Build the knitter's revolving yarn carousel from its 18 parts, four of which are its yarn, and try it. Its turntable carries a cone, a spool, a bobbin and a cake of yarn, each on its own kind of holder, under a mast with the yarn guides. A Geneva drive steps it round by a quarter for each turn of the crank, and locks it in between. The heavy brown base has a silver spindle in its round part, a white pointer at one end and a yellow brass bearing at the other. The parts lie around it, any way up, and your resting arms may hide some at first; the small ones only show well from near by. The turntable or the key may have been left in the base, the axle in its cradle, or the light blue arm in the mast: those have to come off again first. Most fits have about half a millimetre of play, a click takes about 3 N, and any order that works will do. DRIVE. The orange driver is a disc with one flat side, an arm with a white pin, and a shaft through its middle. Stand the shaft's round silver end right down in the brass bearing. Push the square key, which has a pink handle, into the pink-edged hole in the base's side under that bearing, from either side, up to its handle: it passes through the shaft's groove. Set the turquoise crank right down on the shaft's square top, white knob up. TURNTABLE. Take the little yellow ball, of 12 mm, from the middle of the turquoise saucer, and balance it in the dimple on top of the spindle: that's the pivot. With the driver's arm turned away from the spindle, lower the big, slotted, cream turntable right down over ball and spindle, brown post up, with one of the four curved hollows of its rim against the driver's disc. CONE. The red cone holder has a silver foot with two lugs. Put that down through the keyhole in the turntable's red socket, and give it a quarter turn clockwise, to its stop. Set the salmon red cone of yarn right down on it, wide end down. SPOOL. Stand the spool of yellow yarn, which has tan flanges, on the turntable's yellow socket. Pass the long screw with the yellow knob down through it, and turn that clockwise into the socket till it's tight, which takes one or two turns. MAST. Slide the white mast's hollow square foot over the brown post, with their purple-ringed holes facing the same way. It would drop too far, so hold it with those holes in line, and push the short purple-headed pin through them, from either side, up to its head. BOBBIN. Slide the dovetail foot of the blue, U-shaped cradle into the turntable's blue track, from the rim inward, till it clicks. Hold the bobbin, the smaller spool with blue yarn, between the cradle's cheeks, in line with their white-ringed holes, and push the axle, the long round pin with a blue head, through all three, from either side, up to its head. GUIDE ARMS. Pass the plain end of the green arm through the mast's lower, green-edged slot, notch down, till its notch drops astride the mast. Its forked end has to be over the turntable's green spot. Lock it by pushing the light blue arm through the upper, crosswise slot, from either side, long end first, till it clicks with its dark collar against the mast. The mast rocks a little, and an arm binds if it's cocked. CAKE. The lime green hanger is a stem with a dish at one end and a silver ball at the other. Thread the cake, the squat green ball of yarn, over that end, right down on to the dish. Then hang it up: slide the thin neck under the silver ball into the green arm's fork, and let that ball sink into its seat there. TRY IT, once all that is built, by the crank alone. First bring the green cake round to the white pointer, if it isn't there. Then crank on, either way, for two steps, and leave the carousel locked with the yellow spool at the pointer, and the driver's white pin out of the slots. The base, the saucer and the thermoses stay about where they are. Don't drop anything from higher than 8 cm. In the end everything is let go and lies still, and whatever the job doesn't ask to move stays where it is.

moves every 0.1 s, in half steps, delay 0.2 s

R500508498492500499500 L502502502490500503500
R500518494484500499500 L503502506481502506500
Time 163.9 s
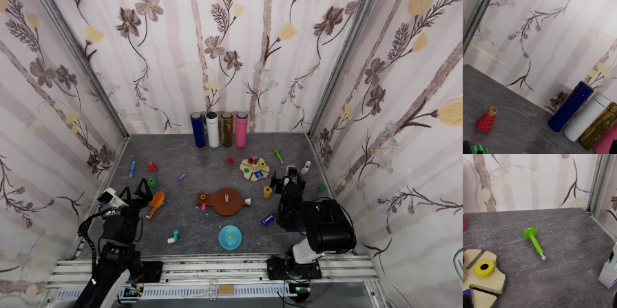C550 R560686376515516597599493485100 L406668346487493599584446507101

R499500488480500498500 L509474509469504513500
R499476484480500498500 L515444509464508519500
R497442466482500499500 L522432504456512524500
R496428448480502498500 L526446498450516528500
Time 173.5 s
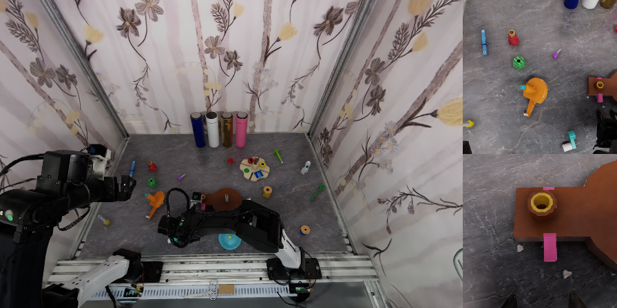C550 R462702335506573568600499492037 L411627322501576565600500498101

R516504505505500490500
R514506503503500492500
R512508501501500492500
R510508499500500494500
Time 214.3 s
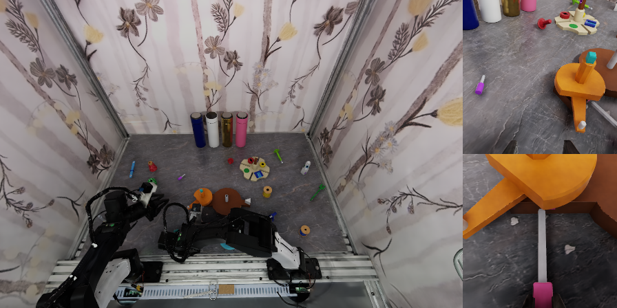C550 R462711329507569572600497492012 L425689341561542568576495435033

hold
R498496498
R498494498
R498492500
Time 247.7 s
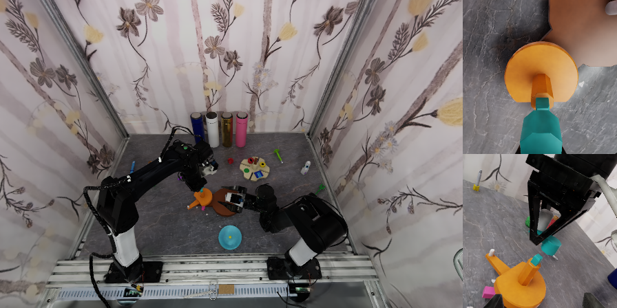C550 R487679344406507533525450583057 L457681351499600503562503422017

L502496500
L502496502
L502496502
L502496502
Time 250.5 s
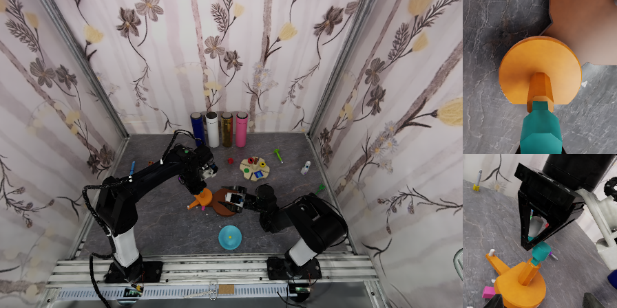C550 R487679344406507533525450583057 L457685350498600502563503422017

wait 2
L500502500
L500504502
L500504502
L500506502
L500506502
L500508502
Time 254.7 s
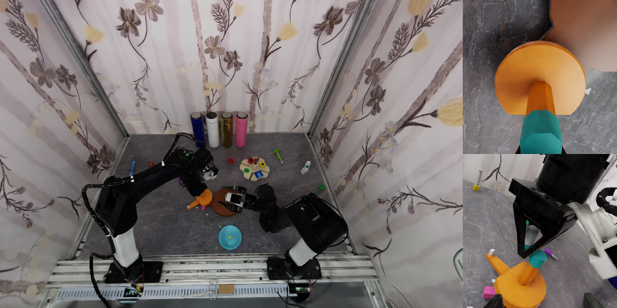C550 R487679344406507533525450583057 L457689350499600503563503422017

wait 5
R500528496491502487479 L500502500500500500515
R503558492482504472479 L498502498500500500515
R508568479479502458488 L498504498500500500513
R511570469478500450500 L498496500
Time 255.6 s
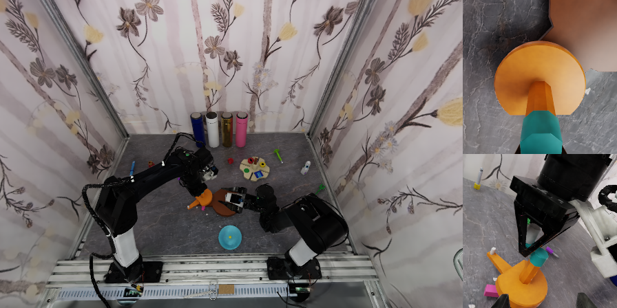C550 R487681344406510533524451584043 L457689350499600503562503422024

R518564453481496444500 L493480493500500502500
R527564446481494440500 L487468487496500504500
R540566435479492440500 L483438489
R546566428479490440500 L482410495498498504500
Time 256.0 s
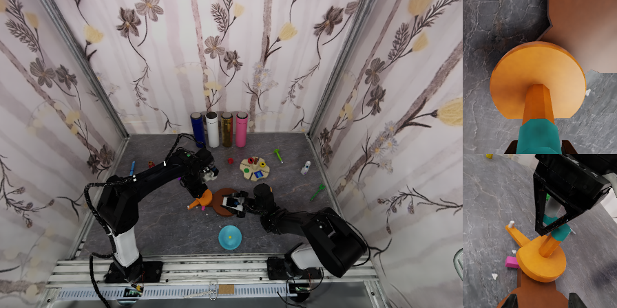C550 R489686340410531532515453587037 L457690350498600501562502422031

R539556441482492452500 L484418499
R541546441486490457500 L463428511502488500500
R545536442488490457500 L440444519500480502500
R539522447491490463500 L438448525502478500500
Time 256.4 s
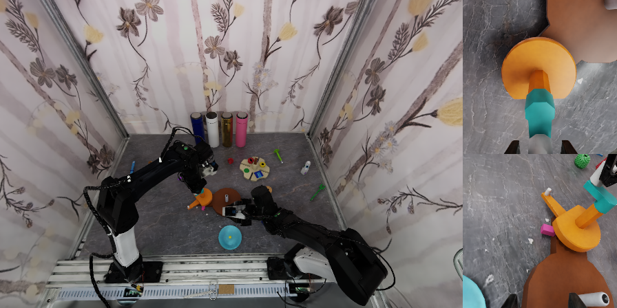C550 R494692331419553526501457590037 L457680350498600502562502422031

R532512454495488467500 L433458531506476499500
R530512458495488467500 L427474530508474499500
R529510460495486467500 L417482531508472499500
R521502468497486470500 L409488527508470499500
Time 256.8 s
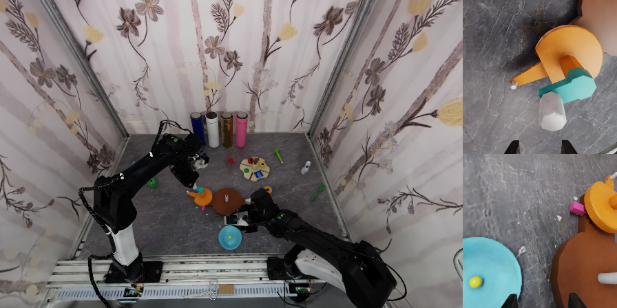C550 R499695324428567521490460591037 L449677355498600500571502430031

R512498475497484470500 L408488520508468499500
R506498480496486472500 L414490515508472499500
R505500486496488476500 L439486511508478499500
R503504486496486472500 L465482505508488499500
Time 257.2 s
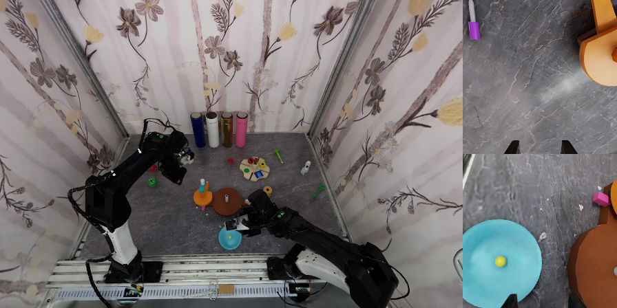C550 R501695320437576516478463590037 L435678359497600499582501442031

R499502486497482464500 L488478501508496499500
R491500485498476458500 L494478498508498501500
R493500485498474456500 L496478496508498501500
R499506484498474454500 L496478496508498501500
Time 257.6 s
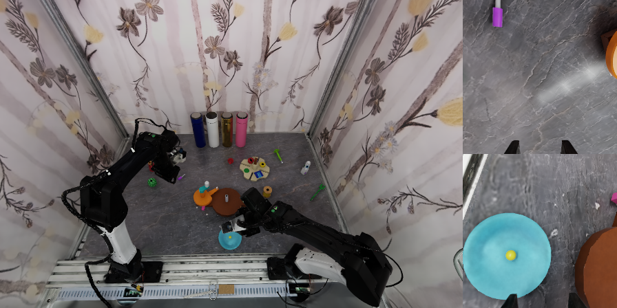C550 R500695318447584510466468589037 L430679360498600499585501448031

R504508480498474452500 L494478496508498501500
R506508480498472452500 L494480498506498500500
R508504481500470452500 L496488500
R509506483502470452500
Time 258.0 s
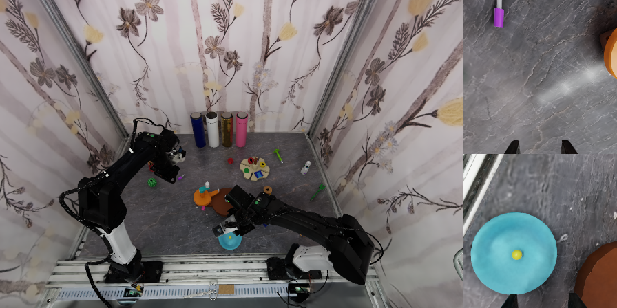C550 R497694317464593505449476583037 L429677359498600501585502448031

R510508481502470450500
R513514483502474458500
R515518487499482468500
R519520490498486474500
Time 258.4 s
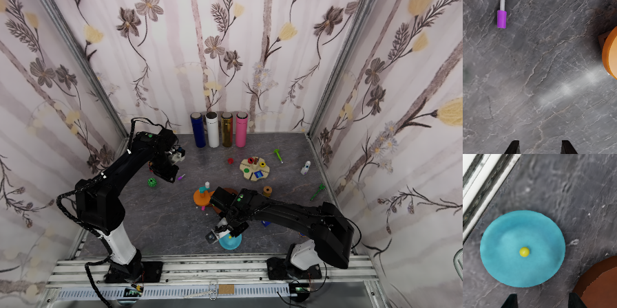C550 R494695315483598503434486573037 L429676359498600502585503448031

R513520491498488478500
R505518490498488482500
R503516490499488484500
R503510492499492488500
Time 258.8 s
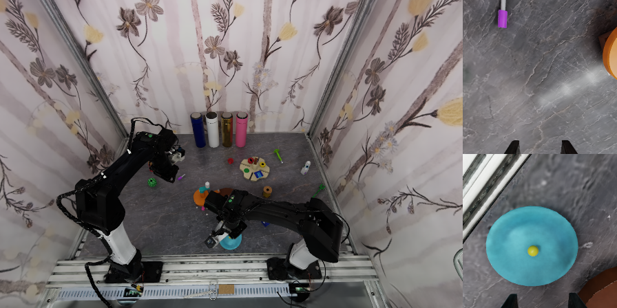C550 R495698314493600503428493569037 L429676359498600502586503448031

R503506492499494490500
R502502494497496492500
R502502494497496492500
R504502494497496492500
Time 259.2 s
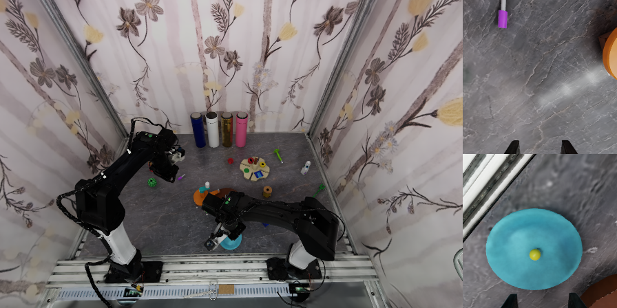C550 R495699314496600503426495567037 L429676360498600502586503448031

R507502493497496492500
R507502493497496494500
R504502494498498496500
R504500496
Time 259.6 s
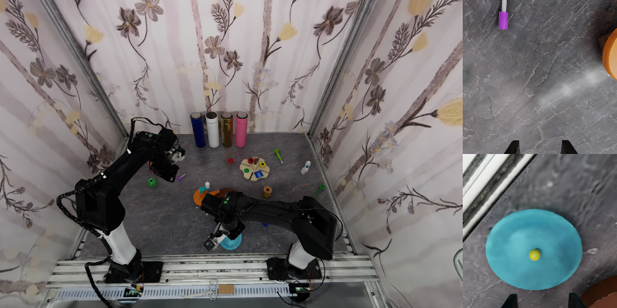C550 R495699313497600503425496566037 L429676360498600503586503448031

hold
hold
hold
hold
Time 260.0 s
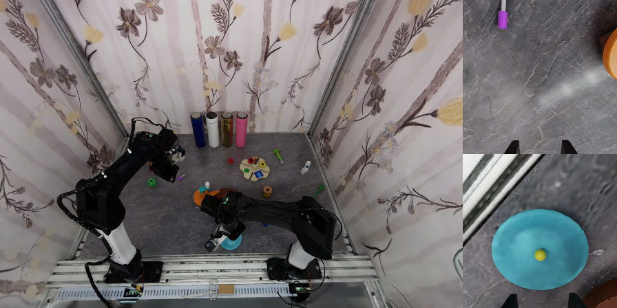C550 R496699313499600502425498566037 L429676360498600502586503448031

R498522500
R498538498
R500552498
R504552496
R502544498
R498536500
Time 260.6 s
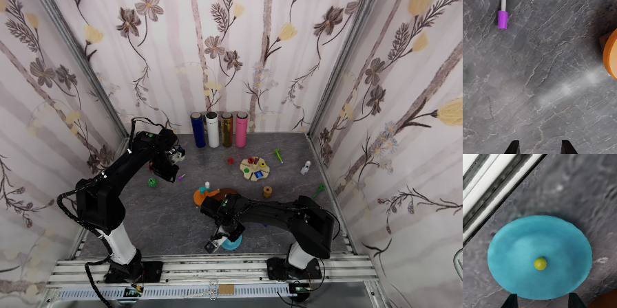C550 R496703312500600502424498565037 L429676360498600502586503448031

R498534500
R500534500
R502532498
R504532498
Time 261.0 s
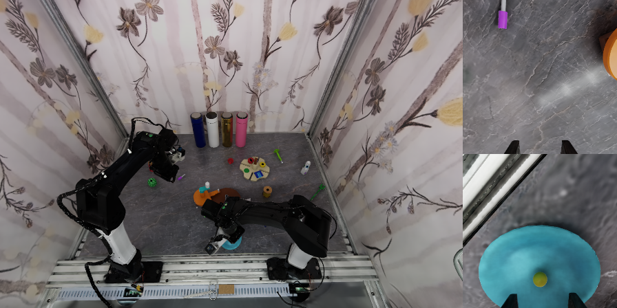C550 R495708312499600502424498565037 L429676360498600502586503448031

R504530498
R506526497
R506520497
R506514497
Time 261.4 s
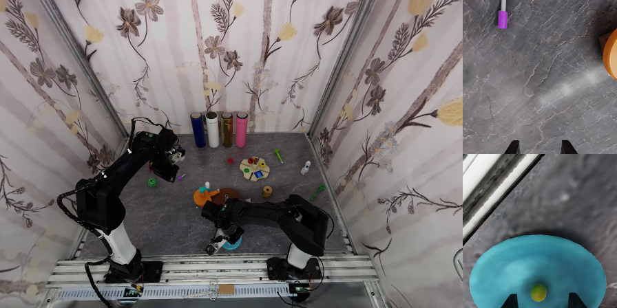C550 R495711313499600502424498565037 L429676360498600502586503448031

R506512497
R506512497
R506510497
R504508498
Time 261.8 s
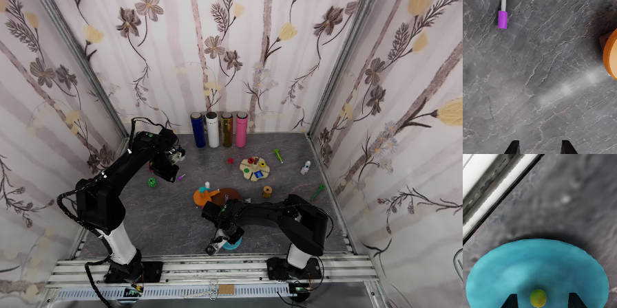C550 R495712313498600503424497565037 L429676360498600502586503448031

R502504498
hold
hold
hold
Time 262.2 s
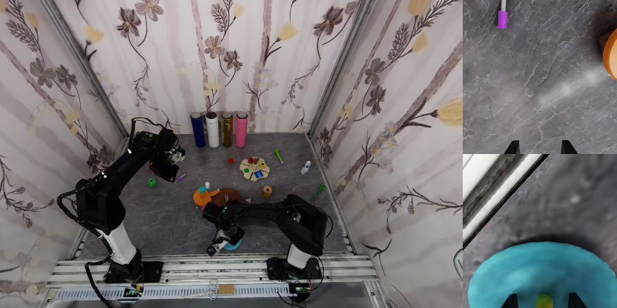C550 R496713312499600502424498565037 L429676360498600502586503448031

hold
hold
R500500500498500498472 L510498505507502493500
R500500500498500498472 L521494510513504485500
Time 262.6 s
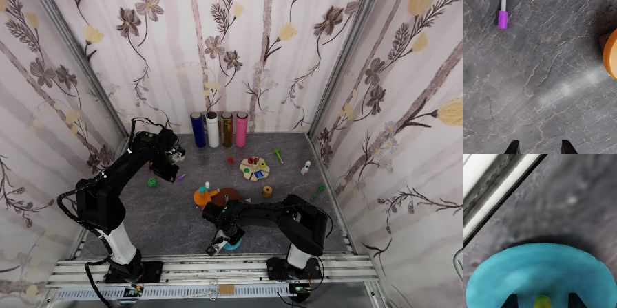C550 R495713312499600502425497566037 L429676360498600502586503448031

R500500500498500498486 L534488505522510476500
L544480500531514464500
R506486499 L549466490538518459500
R512476497499502494500 L551456492542520455500
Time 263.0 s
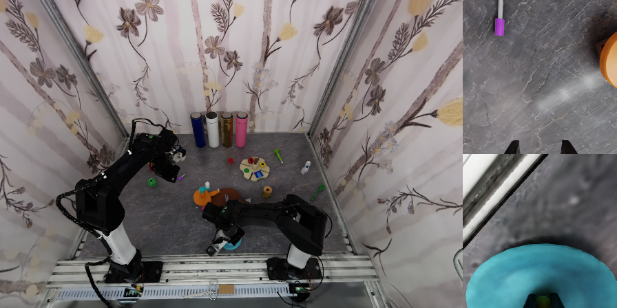C550 R496713312499600502425498566011 L431678360503600505585501448031

R507450511497506494500 L551460490542520459500
R498426528498512496500 L547468488537522463500
R489426533500512498500 L541474491531518470500
R492436546500516498500 L535474493530518472500
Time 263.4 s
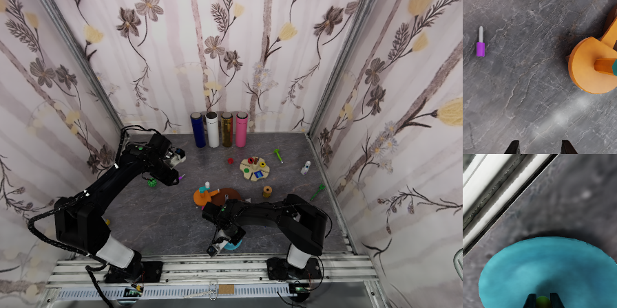C550 R496710312503600501425501566011 L435675356520596520581495442031

R496446552498518496500 L533474493530518474500
R491448563496522496500 L531476487530518474500
R490450573498522498500 L531472485532518475500
R492452574498522498500 L533470485532520473500
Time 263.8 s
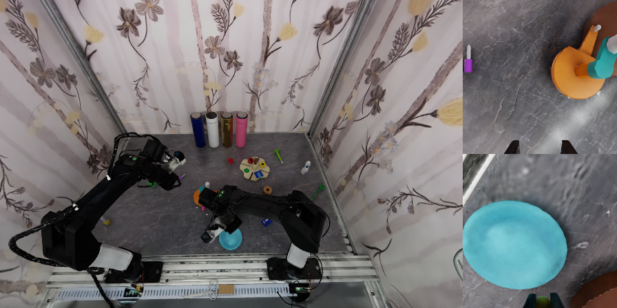C550 R493700320502600501431500572011 L437675353531591528577493437031

R498454574498522498500 L533470485532520473500
R500460576498522500500 L533470485532522475500
R500466576500522500500 L531472485532520477500
R502472568500520502500 L529474486530520478500
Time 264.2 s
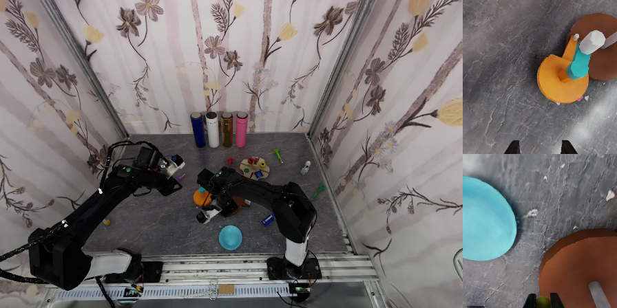C550 R490694334501600501440500580011 L440674349542584534572492431031

R501476558502516502500 L527476488528518480500
R503482538500512502500 L523478494523514484500
R503492530500510502500 L518480498519512488500
R506502527500508502500 L516482501515510491500
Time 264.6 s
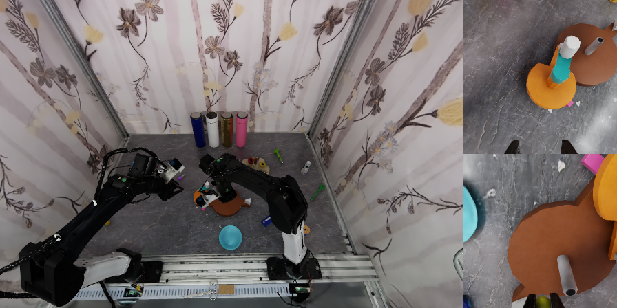C550 R489690345500600502449499586011 L441673346549578539568494427031

R506508527500508502500 L512484501513508491500
R504506526502508502500 L510486499511506493500
R498504526502506504500 L510488499511506493500
R496502528504506504500 L508490499508506495500
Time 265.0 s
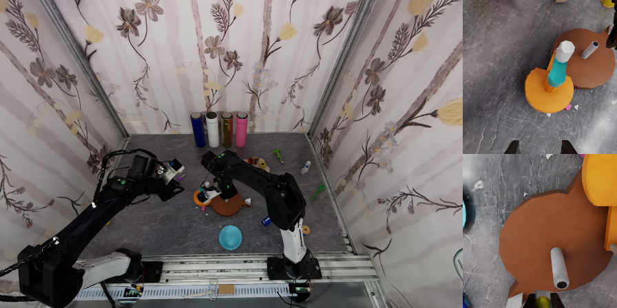C550 R491691348502600501452500588011 L442673346552576540566494426031

R494500530503506506500 L506492500506504497500
R496500530503506506500 L504498500
R494498528505506506500
R492496521505504506500
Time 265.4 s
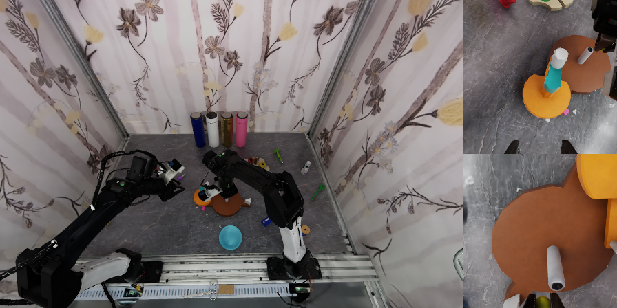C550 R491693350502600500454501589011 L443672346555573542565496424031

R491494517503502506500
R493494513504502504500
R493492513504502504500
R493492511504502504500
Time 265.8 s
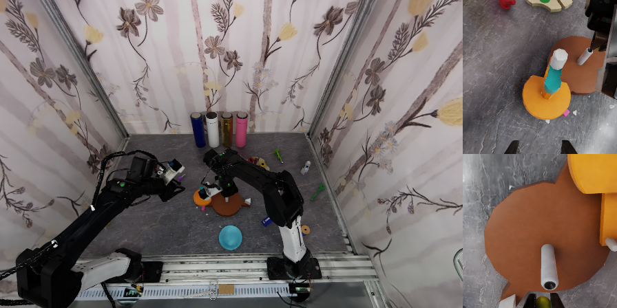C550 R491694352502600501455500589011 L443672346555572542564496424031

R493492511
R495494512
R497496508
R498500504
hold
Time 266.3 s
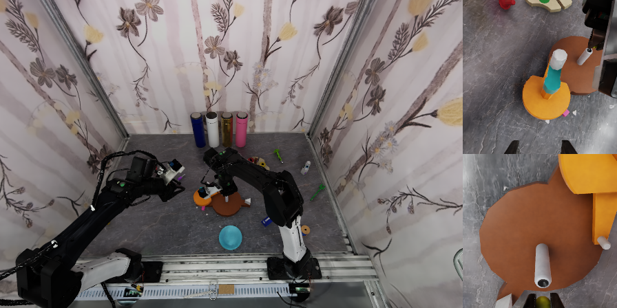C550 R491693353501600502456498590011 L443672346555572542564496423031

hold
hold
hold
R500502498
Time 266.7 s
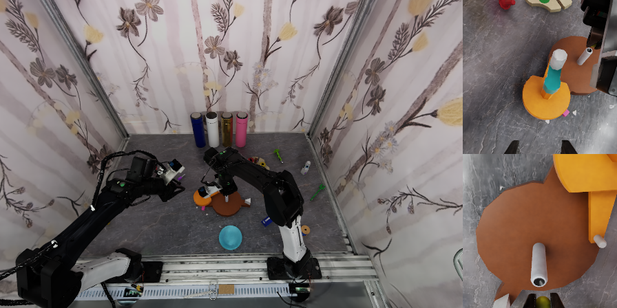C550 R491693354500600503456498590011 L443672346555572542564496423031

R500504496
R500510496
R502516496
R504518496
R507522493
R507524491
R507524491
R507520493
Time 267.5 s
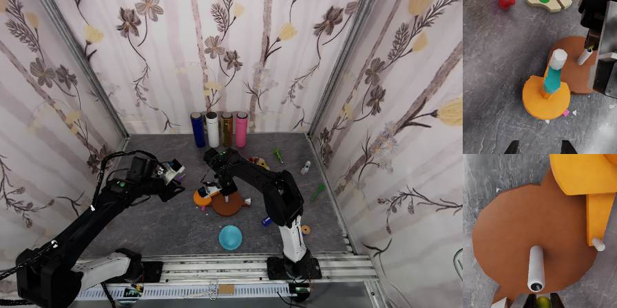C550 R490694354499600503456497590011 L443672346555572542564496423031

R505514492
R505510492
R507510493
R509510491
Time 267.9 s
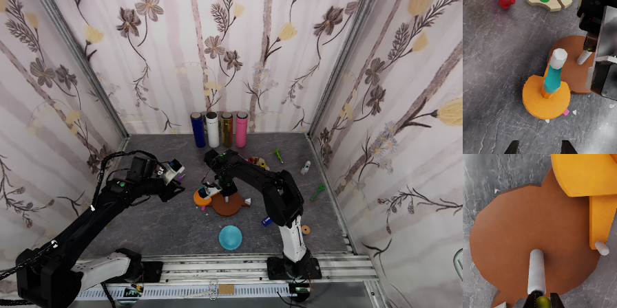C550 R490695354499600503456497590011 L443672346555572542564496424031

R509510491
R507508493
R502504496
hold
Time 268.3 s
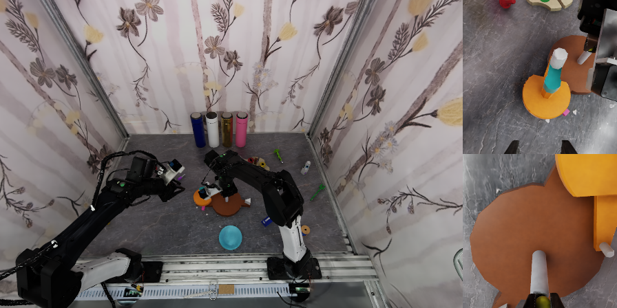C550 R491696353500600502456498590011 L443672346555572542564496424031

hold
R500502498500500500521 L500500500500500500509
R500502498500500500521 L500498500500500500509
R500502500500500500513 L500500500500500500506
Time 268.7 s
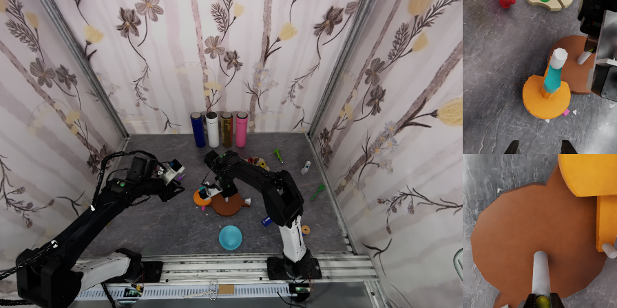C550 R491697353500600502456498590015 L443672346555572542564496424032

hold
R502492500
R502486496498500498500
R504474494 L504500498500510504500
R507460493 L508502497501518508500
R513440487 L520500502501534512500
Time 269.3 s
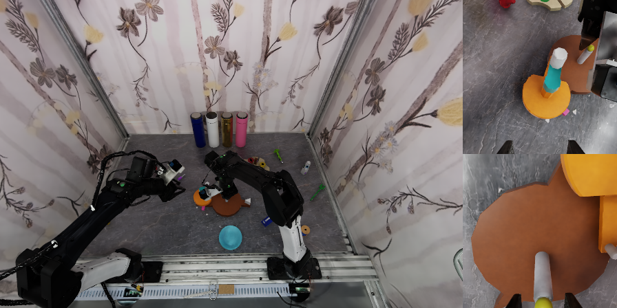C550 R491697353501600502456499590031 L443672346555573542564496424039

R520426478 L529494510503546512500
R537420461 L535490517503550510500
R549414448 L535492513503550506500
R553424444506500504500 L532494507504544504500
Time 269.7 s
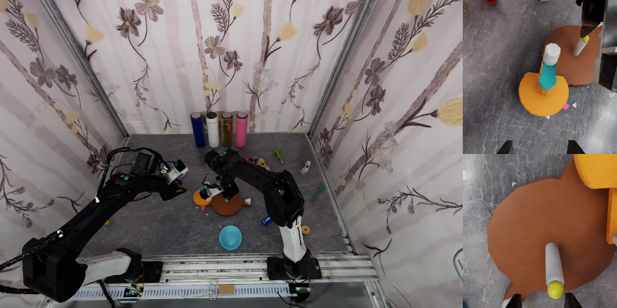C550 R493693351503600499456502590031 L444673347555577534554499416039

R560442435 L532494507502542502500
R562456433 L531494511502540502500
R560464433498500498500 L531494515502538500500
R557458437 L533498515502536498500
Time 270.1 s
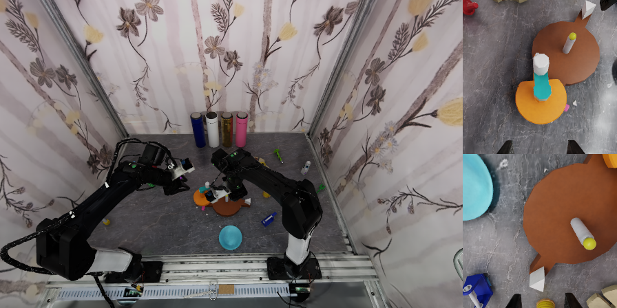C550 R501683343500600502456498590031 L448672351557579524537502407039

R553454444 L531502513500534498500
R549456448 L531502513500532496500
R544464455 L527500510500528496500
R531476468 L527506508498524496500
